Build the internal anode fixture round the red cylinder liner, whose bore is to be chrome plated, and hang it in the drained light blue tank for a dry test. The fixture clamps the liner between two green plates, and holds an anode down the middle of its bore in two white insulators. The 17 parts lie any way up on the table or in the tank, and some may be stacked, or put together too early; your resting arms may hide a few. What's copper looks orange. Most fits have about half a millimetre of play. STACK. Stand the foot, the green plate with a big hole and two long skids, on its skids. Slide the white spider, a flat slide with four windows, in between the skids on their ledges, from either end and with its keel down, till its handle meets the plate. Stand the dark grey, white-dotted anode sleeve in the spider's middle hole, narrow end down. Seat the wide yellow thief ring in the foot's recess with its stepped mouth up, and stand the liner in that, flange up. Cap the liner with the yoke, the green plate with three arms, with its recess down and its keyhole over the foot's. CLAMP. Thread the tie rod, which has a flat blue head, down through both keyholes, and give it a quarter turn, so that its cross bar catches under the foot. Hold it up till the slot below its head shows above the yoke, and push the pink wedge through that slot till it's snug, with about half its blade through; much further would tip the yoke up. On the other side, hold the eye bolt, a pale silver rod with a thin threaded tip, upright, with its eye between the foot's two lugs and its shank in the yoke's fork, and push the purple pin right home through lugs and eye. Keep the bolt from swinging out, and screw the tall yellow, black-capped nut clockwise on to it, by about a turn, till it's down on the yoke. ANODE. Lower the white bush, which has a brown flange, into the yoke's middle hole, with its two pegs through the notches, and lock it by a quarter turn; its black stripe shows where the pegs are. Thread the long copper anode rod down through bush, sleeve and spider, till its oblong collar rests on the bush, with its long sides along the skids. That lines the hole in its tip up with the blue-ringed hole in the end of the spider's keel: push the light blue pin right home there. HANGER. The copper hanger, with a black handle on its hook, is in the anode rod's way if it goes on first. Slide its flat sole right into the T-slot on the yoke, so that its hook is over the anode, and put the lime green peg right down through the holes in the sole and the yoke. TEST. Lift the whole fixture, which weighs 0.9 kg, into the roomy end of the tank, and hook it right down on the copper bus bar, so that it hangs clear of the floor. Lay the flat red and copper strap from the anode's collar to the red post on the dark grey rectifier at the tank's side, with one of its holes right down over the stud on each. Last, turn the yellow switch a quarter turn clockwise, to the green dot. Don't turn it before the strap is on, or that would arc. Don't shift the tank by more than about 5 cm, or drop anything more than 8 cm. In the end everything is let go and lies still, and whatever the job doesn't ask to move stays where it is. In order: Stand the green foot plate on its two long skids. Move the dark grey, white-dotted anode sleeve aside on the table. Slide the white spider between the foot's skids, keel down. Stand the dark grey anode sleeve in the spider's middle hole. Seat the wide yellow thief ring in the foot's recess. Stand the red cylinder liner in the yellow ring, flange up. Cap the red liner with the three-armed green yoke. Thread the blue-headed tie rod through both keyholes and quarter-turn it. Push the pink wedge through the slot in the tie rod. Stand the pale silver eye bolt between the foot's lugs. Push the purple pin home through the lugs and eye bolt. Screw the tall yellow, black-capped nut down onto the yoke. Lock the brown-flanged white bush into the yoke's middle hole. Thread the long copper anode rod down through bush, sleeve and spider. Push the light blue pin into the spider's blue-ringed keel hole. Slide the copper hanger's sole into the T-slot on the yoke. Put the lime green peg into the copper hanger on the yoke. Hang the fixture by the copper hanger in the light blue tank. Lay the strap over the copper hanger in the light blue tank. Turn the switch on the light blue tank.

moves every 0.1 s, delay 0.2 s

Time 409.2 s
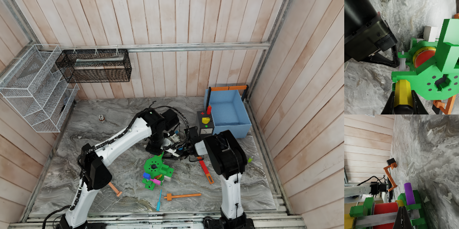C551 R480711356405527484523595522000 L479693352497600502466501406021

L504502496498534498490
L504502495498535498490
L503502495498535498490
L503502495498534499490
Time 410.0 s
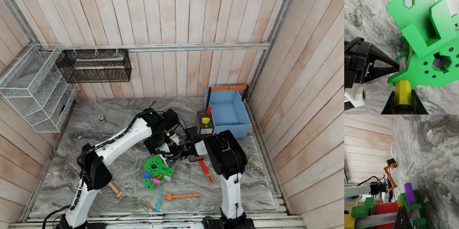C551 R480711356405527484523595522000 L479693353498600503416500445021

hold
hold
hold
L502500499499500499528
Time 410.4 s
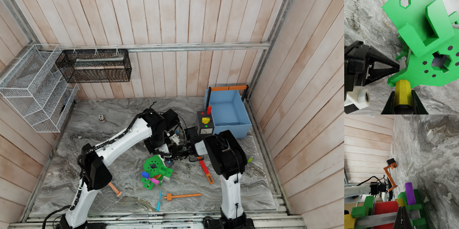C551 R480711356405527484523595522000 L479693353497600504414500449021

L502500499499500499528
L501500499499500499523
L501503497
L501504497
L500504497
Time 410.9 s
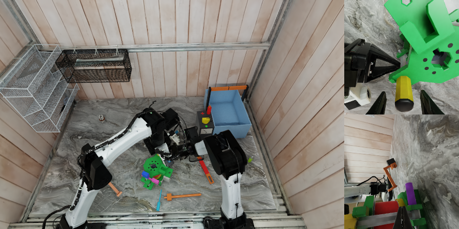C551 R480711356405527484523595522000 L479692354498600505414501449047

L500504497
L500504497
L500503497
L500502498
R501500502
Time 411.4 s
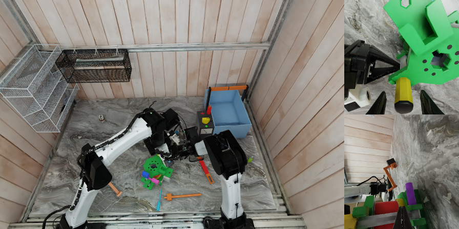C551 R480711356405527484523595522000 L479693353498600504414500449047

R503500505
R504499506
R506499507
R508500507 L509501489
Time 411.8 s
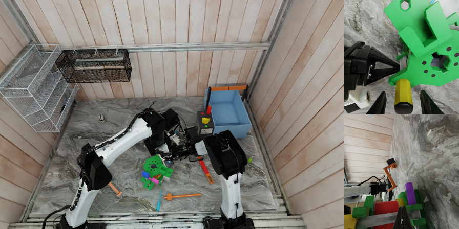C551 R480710356405527484523595522000 L480693353498600503414500449047

R509501506 L518500478
R508502504 L504487467
R508502503 L488473459
R508502503 L462460462502495498500
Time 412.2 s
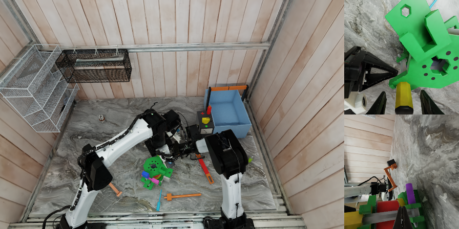C551 R482709358405527485523594523000 L481694350498600503414499450047

R509502503 L449446470506492494500
R509501503 L444456495508475491500
R509501502 L447474519509459491500
R509501501 L458497546508445491500
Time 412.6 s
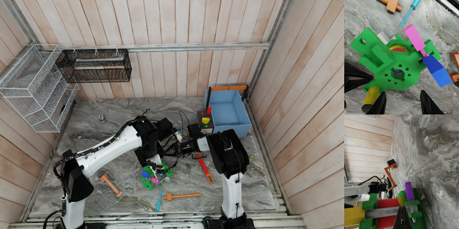C551 R484709359405527485524594523000 L470685337496600501415497447047

R510501501 L471511562507439491500
R508501501 L477514570509437490500
R505501501 L477516573509436489500
R503502500 L472516574509436489500
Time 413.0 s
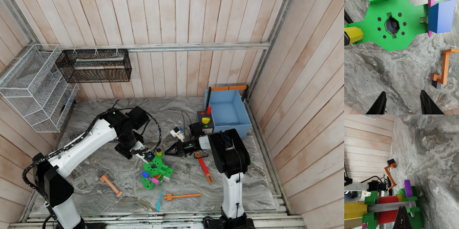C551 R486709359405528485524594523000 L453682347500600506453506412047

R502502500 L467514574510436488500
R501502501 L462511573511437488500
R501502501 L459509572513437488500
R501502501 L454508569513439488500
